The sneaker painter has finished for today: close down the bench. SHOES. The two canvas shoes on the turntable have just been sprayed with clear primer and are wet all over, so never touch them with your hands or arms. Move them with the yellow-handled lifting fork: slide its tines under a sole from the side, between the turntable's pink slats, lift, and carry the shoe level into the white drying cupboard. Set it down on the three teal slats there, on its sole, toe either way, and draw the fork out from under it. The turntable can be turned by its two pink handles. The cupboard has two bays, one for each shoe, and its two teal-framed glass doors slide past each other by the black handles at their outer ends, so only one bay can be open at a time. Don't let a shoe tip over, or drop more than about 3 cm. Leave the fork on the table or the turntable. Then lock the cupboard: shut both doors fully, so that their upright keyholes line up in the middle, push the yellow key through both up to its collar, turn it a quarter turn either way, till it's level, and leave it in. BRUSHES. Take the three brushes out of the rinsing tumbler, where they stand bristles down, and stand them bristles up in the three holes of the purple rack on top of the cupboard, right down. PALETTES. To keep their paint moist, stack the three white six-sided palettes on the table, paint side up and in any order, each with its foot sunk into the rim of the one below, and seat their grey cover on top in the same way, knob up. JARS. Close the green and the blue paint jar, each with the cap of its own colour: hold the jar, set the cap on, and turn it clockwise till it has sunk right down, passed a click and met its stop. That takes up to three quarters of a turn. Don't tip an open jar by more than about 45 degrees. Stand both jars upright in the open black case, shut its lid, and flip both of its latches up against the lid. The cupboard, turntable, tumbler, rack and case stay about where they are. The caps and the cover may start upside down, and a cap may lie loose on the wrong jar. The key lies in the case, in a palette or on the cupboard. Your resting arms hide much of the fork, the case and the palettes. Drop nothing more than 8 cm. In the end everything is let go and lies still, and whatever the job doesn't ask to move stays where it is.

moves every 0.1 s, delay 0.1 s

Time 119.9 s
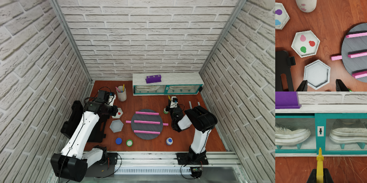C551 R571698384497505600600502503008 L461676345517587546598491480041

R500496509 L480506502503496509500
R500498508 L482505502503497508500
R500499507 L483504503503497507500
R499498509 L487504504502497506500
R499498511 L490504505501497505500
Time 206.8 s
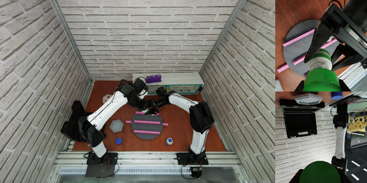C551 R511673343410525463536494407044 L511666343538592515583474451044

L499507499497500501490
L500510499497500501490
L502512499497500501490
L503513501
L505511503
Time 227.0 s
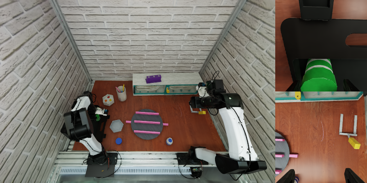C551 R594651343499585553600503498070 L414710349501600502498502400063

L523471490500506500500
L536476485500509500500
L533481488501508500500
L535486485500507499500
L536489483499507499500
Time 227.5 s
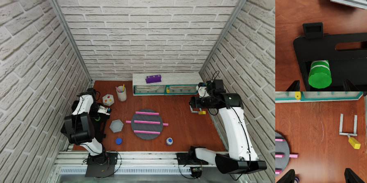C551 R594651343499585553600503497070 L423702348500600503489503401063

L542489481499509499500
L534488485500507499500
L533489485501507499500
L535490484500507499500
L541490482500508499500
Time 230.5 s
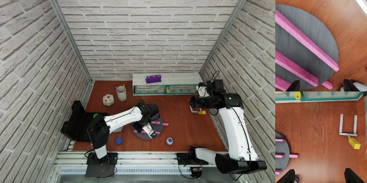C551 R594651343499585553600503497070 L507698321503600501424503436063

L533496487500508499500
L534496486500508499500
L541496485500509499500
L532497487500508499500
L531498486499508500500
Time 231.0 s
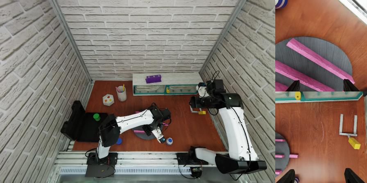C551 R594651343499585553600503497070 L522699316504600501416504446063

L532499486499509500500
L541500486500511499500
L531500486500509499500
L529502484499510500500
L530502485499511501500
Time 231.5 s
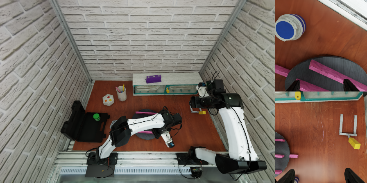C551 R594651343499585553600503497070 L536701312504600501411505455063

L535503486499511500500
L528504485499510500500
L520504485499509501500
L516502487499508501500
L516501490499507501500
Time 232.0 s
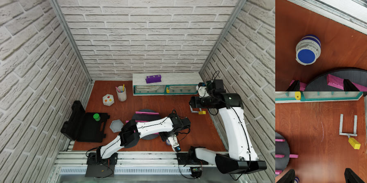C551 R594651343499585553600503497070 L548705309505600501406505465063

L513502490499506501500
L509502491499505501500
L507501491499505501500
L507499491499505501500
L508499491499505500500
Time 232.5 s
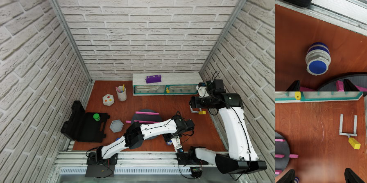C551 R594651343499585553600503497070 L553707308504600501405504470063

L507500491499505501500
L505500491499504501500
L504499492499503501500
L500498493
L500497494
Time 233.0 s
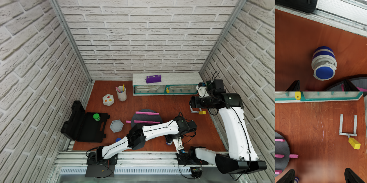C551 R594651343499585553600503497070 L556708307504600501404504473063

L500497494
L501497494
L501498494
L500499496
L500500498
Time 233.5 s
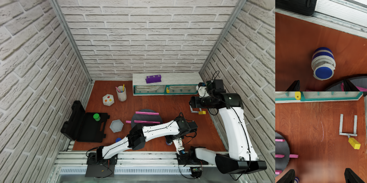C551 R594651343499585553600503497070 L556707306504600501403504474063

hold
hold
hold
hold
hold
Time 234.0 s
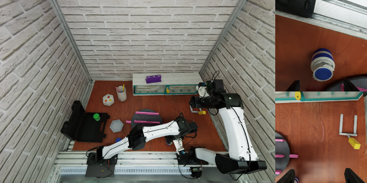C551 R594651343499585553600503497070 L556707305503600500403503475063

hold
L499511500
L498522500
L499528500
L506518502501500494500
L512505503502500491500
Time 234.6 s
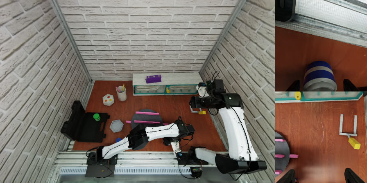C551 R594651343499585553600503497070 L552718304496600498403495475063

L512499503502500491500
R488505499495501504500 L512490503502500491500
R477510498489503508500 L509489503502500492500
R466515496483505512500 L507489502501500493500
R460520492478507515500 L506488502501500494500
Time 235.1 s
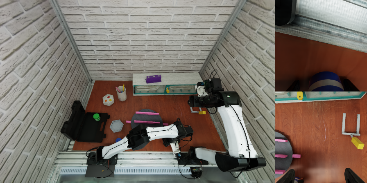C551 R591651344496587550600506496070 L553722304499600498403499475063

R459521488476509516500 L506488501501500495500
R459520485476510517500 L506488501501500495500
R459518484475510517500 L504488501501500496470
R458517484475510517500 L503489501501500497470
R457516485475509517500 L502480500501500498485
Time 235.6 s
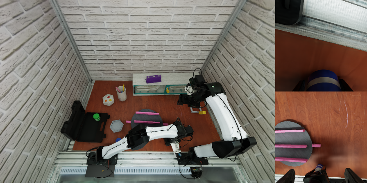C551 R575658344482594528596523485070 L555721304502600499403502475046

R457516485474509517500 L500473500500500499491
R457515485474509516500 L495468502501499499491
R457513485474509516500 L490466504501499499491
R458511485474508516500 L477468508502497499490
R460509485474508515500 L467472513504495498490
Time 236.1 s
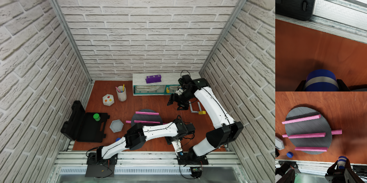C551 R559664343465593505588535468070 L555711305507600500403507475044

R470506487480506511500 L470482514504495499490
R473504487481505510500 L476483520505495496490
R474502487481504510500 L478485523507494494490
R473503488480504510500 L473486524507494495490
R472505487479504510500 L471482527508494494490
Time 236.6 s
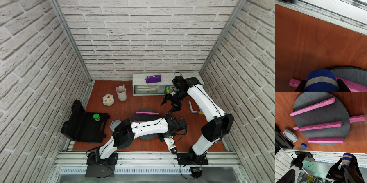C551 R548667343451587491580540454070 L541703308509600502405510470044

R472504486478504510500 L473479529508494493490
R472502487479504510500 L473482529508494493490
R472502488479503510500 L472483529508494494490
R472502489478503510500 L471485529508495494490
R472501489479503510500 L472485528508495495490
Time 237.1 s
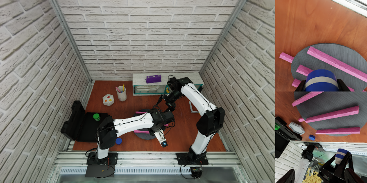C551 R538669342441577477573539443070 L528694316517598510409520463044

R473500489478504509500 L471484528508495495490
R473499488478504509500 L471484528508495495490
R473499490478504509500 L471485528508495495490
R473499491478504510500 L470485528508495495490
R472499492478504510500 L470484529508495495490
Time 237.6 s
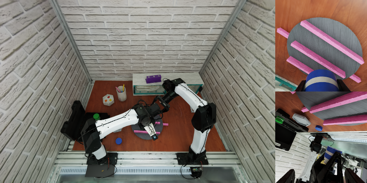C551 R529670342432565466566534433070 L514687325524595518414529458044

R473498492479504510500 L471485528507495496490
R472498492478503510500 L471485528507496496490
R474498493479503509500 L473486525506496496490
R476498493480503508500 L476489522505497496490
R481497493482503507500 L483491518504498496490
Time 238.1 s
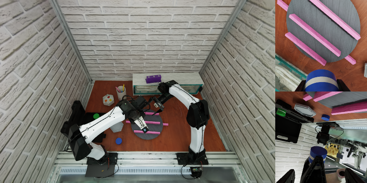C551 R520672342424549457560527424070 L500680335528592528420538454044

R480496493482503507500 L493496512502500498490
R480498494481503507500 L501500508
R481499494481502506500 L505502505
R483499494483502506500 L505502506
R487497494486502505500 L504502506
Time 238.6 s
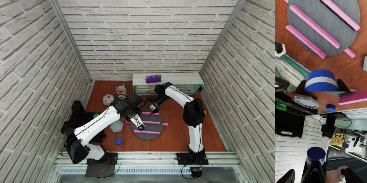C551 R513672342419536454556520419070 L496677337530591530421541455044

R488496494487502504500 L504502506
R488498493486502503500 L503502506
R488501493485501503500 L503501504
R488503493484501503500 L502499503
R492505493486501501500 L501498502
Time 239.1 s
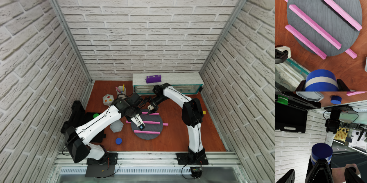C551 R509671343416529453553518417070 L497678338530591529421541455044

R494502493488501501500 L501497501
R497501492490500500500 L501498501
R498501491490500500500
R498501491491500499500
R498501491491500499500
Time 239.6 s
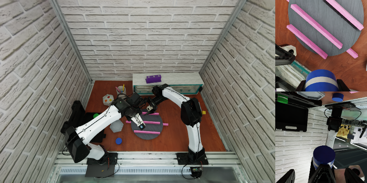C551 R508671343415525453552516416070 L497678338531590530421542455044

R499501492492499499500
R499500495495500499500
R500500497496500499500
hold
hold
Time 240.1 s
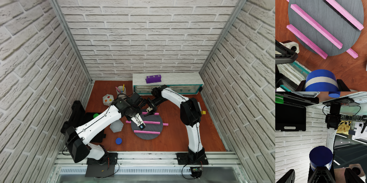C551 R508671341416522451552510415070 L497678338530590530421541455044

hold
hold
R491499494
R485499489500499501500
R481496487
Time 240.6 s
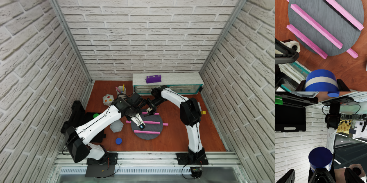C551 R507673340416522450552506415070 L497678338530590530421541455044

R481488490504500504500
R484484496506501506500
R487485500507502506500
R489487502506502505500
R490489502506502504500
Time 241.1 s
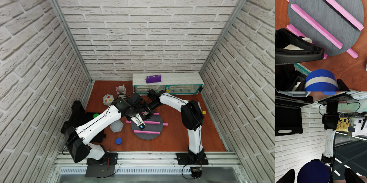C551 R501674334417521448554503416070 L497678338530590530421542455044

R490488502506501504500
R490487501507501505500
R490487500507501505500
R493487501507501504500
R495486503508501505500
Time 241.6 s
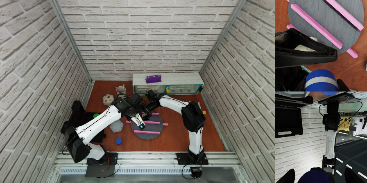C551 R497675332417521448553501415070 L497678338530590530421542455044

R497486505508501505500
R498486504508501504500
R499487503507501504500
R499487503507501504500
R499489503507501503500
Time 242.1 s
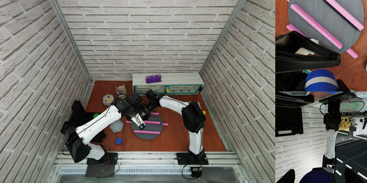C551 R497674333417520449553503415070 L497678338530590530421542455044

R499494502505500502495
R500499502502500500495
R500502502501500499491
R499502502501500499491
R499502502501500500491
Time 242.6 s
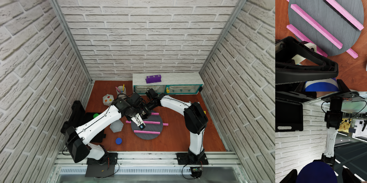C551 R497671333416520450553508415061 L497678338530590530421542455044

R499502502500500500491
R500503501499500499491
R500503501499500499491
R500503501499500499491
R500504501499500500491
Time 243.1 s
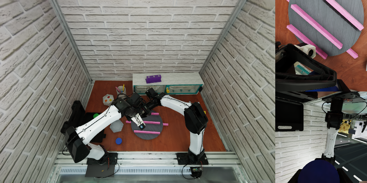C551 R496671333416521450553510415046 L497678338531590530421542455044

R500504500498500500491
R500504500498500500495
R500504500498500500495
R500503500498500500495
R501503499498500499506
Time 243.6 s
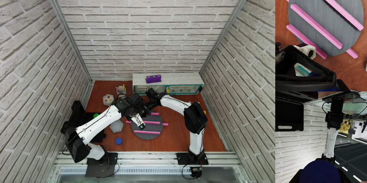C551 R496671333416521450553510416044 L497678338530591530421541455044

R501503499
R501503499
R501503499
R501502499
R501502499
R501502499
R501502499
R501502500
R500502500
hold
R500502500
L500499500501500500525
L500499500501500500525
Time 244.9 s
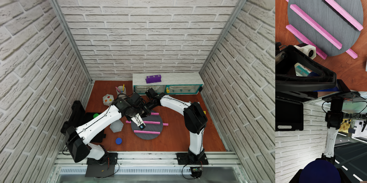C551 R496671333416520450553509416044 L497678338530591530421541455047

L500499500501500500517
R499492501503500503500
R499488501504500504500 L498500499
R499489501504500504500 L498500498
R499489501504500504500 L499501498
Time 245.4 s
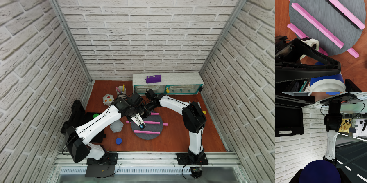C551 R496674333417522449553504415044 L497678339531590531421542455067

R500490500504500504500 L499502498
R500490499503500503500 L495489494
R501491499502500502500 L490476490
R500494500 L487467487
L485466484
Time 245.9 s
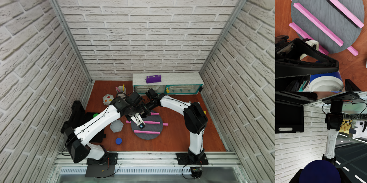C551 R496672333416521450552508415044 L497673338531589532422544456067

L480481479495499503500
L476494476493498505500
L470506469490496507500
L466510465489495507500
L471513470490495507500
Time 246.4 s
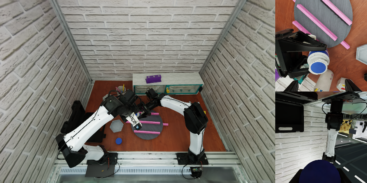C551 R496672333416521450552509415044 L490663332531590532423543454067

L471524470489495508500
L472532472488494509500
L475533475488495508500
L477534477489495508500
L479537479490495507500
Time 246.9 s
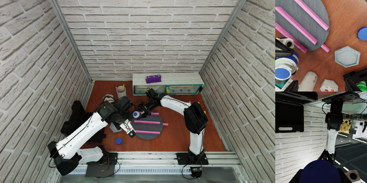C551 R496672333416521450552509415044 L480670322524594525423534446067

L479542479489494507500
L481543481490494507500
L483543484491494506500
L485543486491494505500
L485543487491494505500
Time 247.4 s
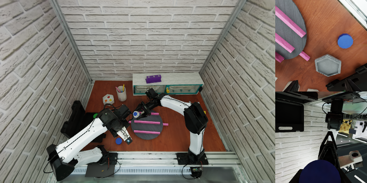C551 R496671333416521450552509415044 L472685313514598515423520439067

L487542487492494504500
L488540487492494504500
L492530490494495502500
L493525492494496502500
L494523492494496501500
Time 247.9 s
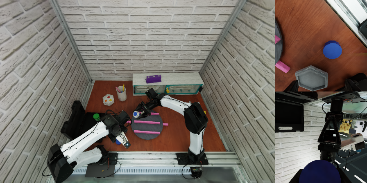C551 R496671333416521450552509415044 L466699309507599509426511433067

L493523490494497502500
L493521489494497502500
L494518490494497502500
L495516490494498501500
L495515490494498502500
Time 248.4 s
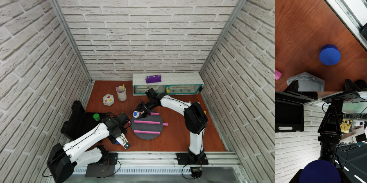C551 R496671333416521450552509415044 L465705308506600508428509431067

L495515490494498502500
L494515490494498502500
L494515490494498502500
L495512490494498502500
L496509491494498501500
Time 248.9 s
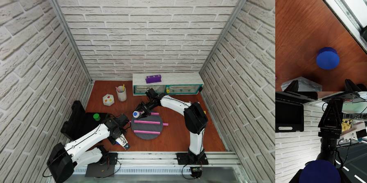C551 R496671333416521450552509415044 L464708308505600507429508430067

L496508491494499501500
L496508491494499502500
L496508490494499502500
L495508490494499502500
L496506491495499502500
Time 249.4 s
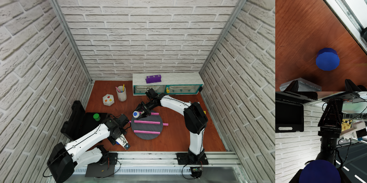C551 R496672333416521450552508415044 L464709307505600506429507429067

L497503494496500501500
L498501496
L498501497
L498501497
L498500498
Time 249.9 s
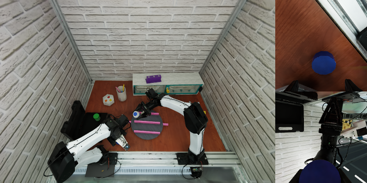C551 R496672333416521450552508415044 L463710306504600502430505429067

L498500499
hold
hold
hold
hold
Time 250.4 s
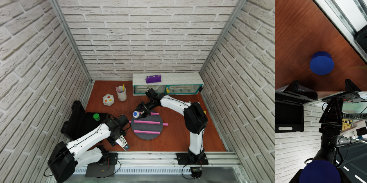C551 R496672333416521450552508415044 L463710305504600501430503429067

L500511500501501500500
L499522500501503500500
L500528501
L504527506503502498500
L507521510504501497500
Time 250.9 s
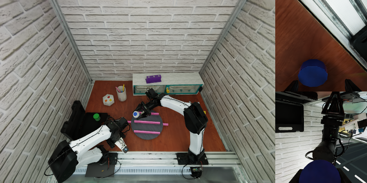C551 R496672333416521450552508415044 L460717302501600498428499430067

L508517512505501497500
L506515509503500498500
L503511506
L501504504
L505499507504500498500
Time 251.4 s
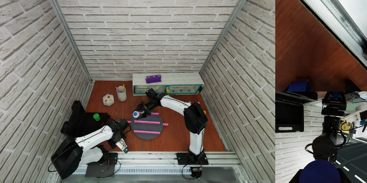C551 R496672333416521450552508415044 L461722303502600498428500431067

L504499506504500498500
L504499506504500498500
L503499505503500499465
L502500503502500500465
L500500502501500500482
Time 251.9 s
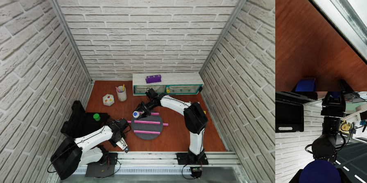C551 R496672333416521450552508415044 L462722305504600501428503431042

hold
hold
hold
L500487500
L500474499
L501467501500498500500
